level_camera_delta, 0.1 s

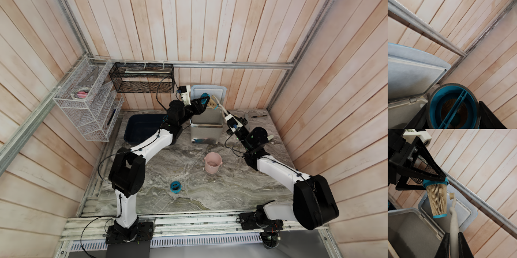R 176 540 519, -50 -20 84, 74 -59 31, 9. L 66 516 592, 70 -11 71, 47 -67 -58, 56. Camera 865, 2 79 62, 100 -3 0

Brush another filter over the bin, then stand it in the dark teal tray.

R502495495504503495491 L499506504500499504459
